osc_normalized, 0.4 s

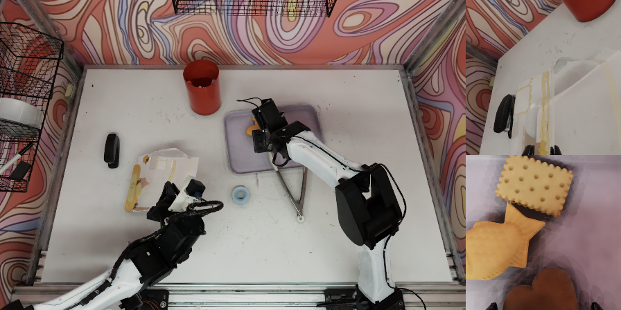R 462 -71 23, 44 6 -89, 15 -99 1, 60. L 274 196 139, 92 20 -33, -8 -74 -67, 12. Camera 34 34 906, 39 0 -92, 0 -100 0

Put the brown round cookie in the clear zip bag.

[-0.001, 0.001, -0.006, 0.002, -0.001, -0.008, -0.20, 0.000, 0.000, 0.000, 0.000, 0.000, 0.000, 1.00]
